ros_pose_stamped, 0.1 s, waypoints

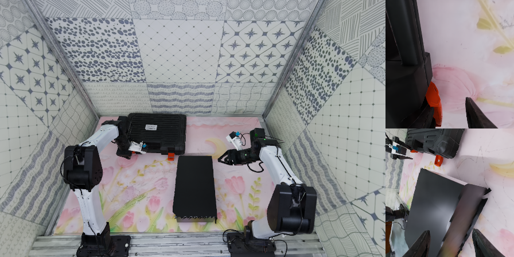R 306 -207 173, 19 72 -67, 32 -69 -65, 49. L 413 277 54, 2 -1 -100, -100 5 -2, 34. Camera -89 -39 894, 63 -3 -78, -3 -100 2
right_pose: {position: {x: 0.3057, y: -0.2073, z: 0.1727}, orientation: {x: -0.906, y: -0.113, z: -0.152, w: 0.379}}
right_gripper: {position: 0.0494}
left_pose: {position: {x: 0.4128, y: 0.2767, z: 0.0537}, orientation: {x: -0.690, y: 0.724, z: -0.010, w: 0.003}}
left_gripper: {position: 0.0340}

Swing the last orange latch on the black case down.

right_pose: {position: {x: 0.3049, y: -0.2073, z: 0.1725}, orientation: {x: -0.905, y: -0.110, z: -0.155, w: 0.380}}
right_gripper: {position: 0.0503}
left_pose: {position: {x: 0.3913, y: 0.2786, z: 0.0560}, orientation: {x: -0.691, y: 0.722, z: 0.004, w: -0.008}}
left_gripper: {position: 0.0333}
